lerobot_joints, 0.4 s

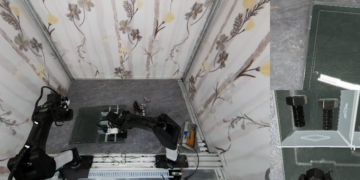R joints 62 104 76 -54 -6 -29, 150 22 69, -4 15 -99, 100 2 -3, 20. L joints 16 67 59 -64 3 5, 238 365 162, 32 5 -95, 16 -99 0, 20. Camera -130 -74 887, 64 0 -77, -1 -100 0
{"right_j1.pos": 62.0, "right_j2.pos": 104.3, "right_j3.pos": 75.7, "right_j4.pos": -54.2, "right_j5.pos": -5.9, "right_j6.pos": -28.8, "right_grip.pos": 22, "left_j1.pos": 16.2, "left_j2.pos": 66.8, "left_j3.pos": 59.3, "left_j4.pos": -63.6, "left_j5.pos": 3.1, "left_j6.pos": 4.7, "left_grip.pos": 22}

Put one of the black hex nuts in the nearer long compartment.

{"right_j1.pos": 62.3, "right_j2.pos": 105.3, "right_j3.pos": 72.4, "right_j4.pos": -46.2, "right_j5.pos": -7.5, "right_j6.pos": -29.6, "right_grip.pos": 0, "left_j1.pos": 16.2, "left_j2.pos": 66.8, "left_j3.pos": 59.3, "left_j4.pos": -63.6, "left_j5.pos": 3.1, "left_j6.pos": 4.7, "left_grip.pos": 21}
